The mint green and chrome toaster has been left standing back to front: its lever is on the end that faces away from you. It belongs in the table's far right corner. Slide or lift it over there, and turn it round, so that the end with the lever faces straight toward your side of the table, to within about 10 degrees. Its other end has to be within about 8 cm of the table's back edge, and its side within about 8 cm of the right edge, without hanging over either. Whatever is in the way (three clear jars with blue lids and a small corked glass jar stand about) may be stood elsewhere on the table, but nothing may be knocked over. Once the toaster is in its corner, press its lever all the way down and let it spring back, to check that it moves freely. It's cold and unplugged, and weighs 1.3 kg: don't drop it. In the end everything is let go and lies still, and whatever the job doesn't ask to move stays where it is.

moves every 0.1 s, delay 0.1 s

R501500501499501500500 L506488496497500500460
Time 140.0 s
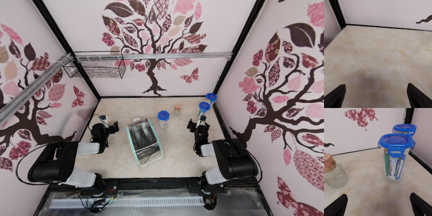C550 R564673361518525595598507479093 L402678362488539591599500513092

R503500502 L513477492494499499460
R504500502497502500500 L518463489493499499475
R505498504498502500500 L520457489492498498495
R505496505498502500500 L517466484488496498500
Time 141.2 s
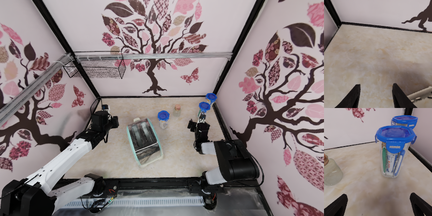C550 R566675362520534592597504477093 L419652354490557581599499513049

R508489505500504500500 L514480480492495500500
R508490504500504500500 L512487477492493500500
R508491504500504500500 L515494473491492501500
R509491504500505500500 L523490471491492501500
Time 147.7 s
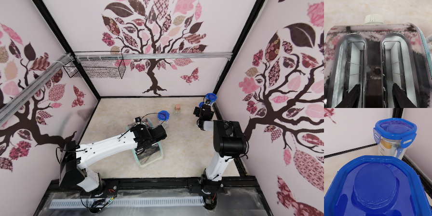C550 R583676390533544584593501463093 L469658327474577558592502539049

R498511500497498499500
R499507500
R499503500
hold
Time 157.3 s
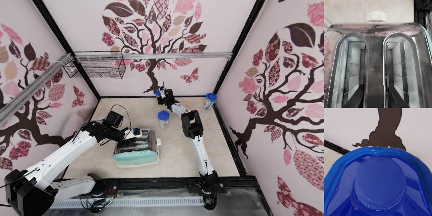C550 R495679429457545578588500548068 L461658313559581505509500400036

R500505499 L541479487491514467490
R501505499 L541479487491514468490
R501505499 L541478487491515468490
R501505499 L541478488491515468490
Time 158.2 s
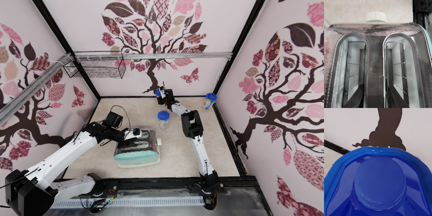C550 R495679429457545578588500548068 L462658313561579505509499400036

R500504499 L537475487492514471490
R500504499 L537475487492514471490
R501504499 L537475487492513471490
R501504499 L537475487492513471490
R500504499 L537475487492514471490
R500504499 L537475487492514471490
R500504499 L537475487492514471490
R501504499 L537475487492513471490
R501503499 L537475487492513471490
R501504499 L537475487492514471490
R500504499 L537475487492514471490
R500504498 L537475487492514471490
R500504499 L537475487492513471490
R501503499 L537475487492513471490
R501503499 L537475487492514471490
R500503499 L537475487492514471490
R500503499500500500524 L537475487492514471514
R500503499500500500524 L537475487492513471512
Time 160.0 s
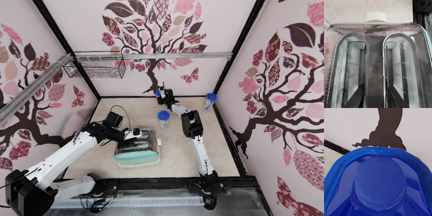C550 R495680429457546578587500549077 L462658313561579505509499400036

R501501500500501500515 L537475487492513471511
R501493502 L528483483489512478500
R501487503504501501500 L521488482489510482500
R501486504504501501500 L517490482489509485500
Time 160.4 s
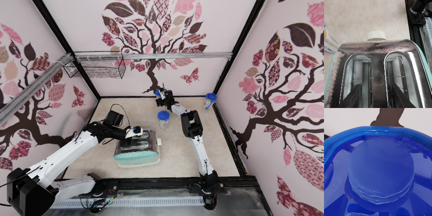C550 R495684428457549576587501549092 L468654315572569503503501400047

R500486504504501501500 L514490481489508486500
R500486504504501501500 L511492481489507489500
R506480493504501501500 L504481481490507491500
R512476482503501501500 L497469482490506492500
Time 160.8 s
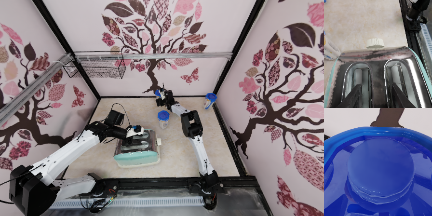C550 R495684428457549576587501549092 L470653315576565500501500400047

R517468472 L487460486492503494500
R518451472506501502500 L480456490494500495500
R519444474508501503500 L475460488493499496500
R525445479508505502500 L470473488492496497500
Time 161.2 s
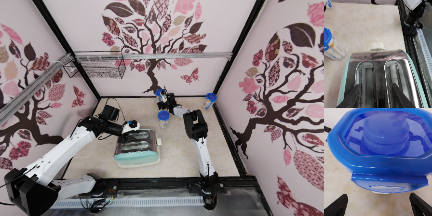C550 R500680416458551575587501549092 L465643317576564502505498400047

R530450482506508502500 L466482489493493497500
R532456484505511501500 L465490490494491497500
R537460485504513501500 L466490492496490497500
R540462486503515501500 L467491493496490497500
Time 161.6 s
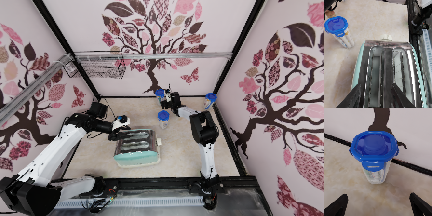C550 R508669409463548579591501542092 L452640321574566513519497402047

R541464486503516500500 L467493495496490498500
R545470487503516500500 L467495496496489498500
R548478487502516500500 L468494497497489499500
R549484488502516500500 L469493498498489499500
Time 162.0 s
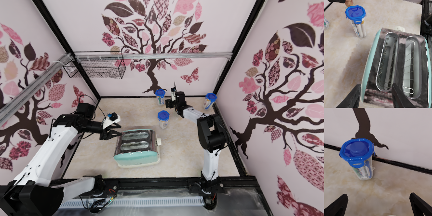C550 R520662405475547585596500529092 L439641325569568524535497406047

R551489490502516500500 L469491499499489499500
R550489491503516500500 L469490500500488499500
R548488491504515500500 L469490502500488499500
R549488492505515500500 L470491502500488498500
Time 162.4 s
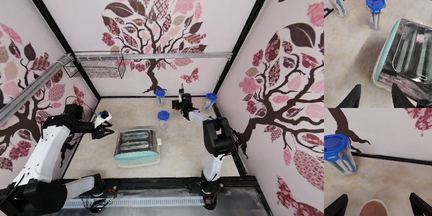C550 R536663401488548587599500513092 L425641328562570535551499414047

R549489492505514500500 L470492504500488498500
R548489493505514500500 L470493505499488498500
R548490494505514500500 L483493502499493498500
R547491494506514500500 L495492499500498497500
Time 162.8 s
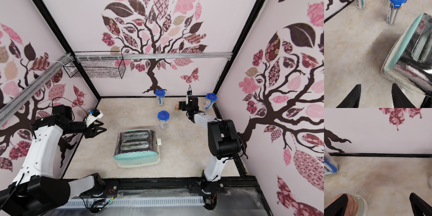C550 R551664398501547588600499499092 L413641331553572544564500423047

R547492493506514500500 L504492496500501496500
R548495494505514500500 L507491496501502495500
R547495495505514499500 L507491496501502495500
R547495496506514499500 L507491496501502495500
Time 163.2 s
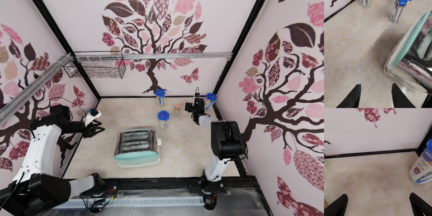C550 R563667396512546588599499487092 L413641331552573545564501423047

R546500497505514499500 L508492496500502495500
R546505498505513499500 L507494496500502495500
R543509499504513499500 L506496497500501496500
R531513499502510499500 L504498498
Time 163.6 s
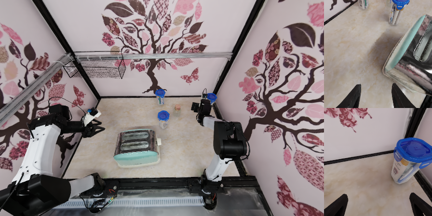C550 R578667396524542588597500474092 L414639331555571544563500422047

R525515499500508499500 L502499499
R522512499501507499500
R523511499501507499500
R522511498500507500500
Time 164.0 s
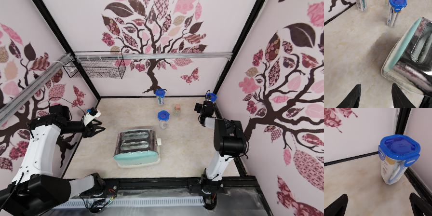C550 R585670395530540586594500467092 L415639331557570544563499422047

R518511498500506500500
R515509498500505500500
R514509499500504499500
R513510498499504499500
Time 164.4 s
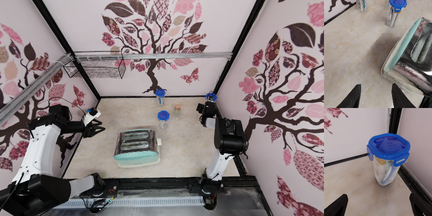C550 R590671395534539585593500463092 L415639331557570544563499422047

R513510498499504499500
R513510498499504499500
R510509498499503499500
R508508498499503500500
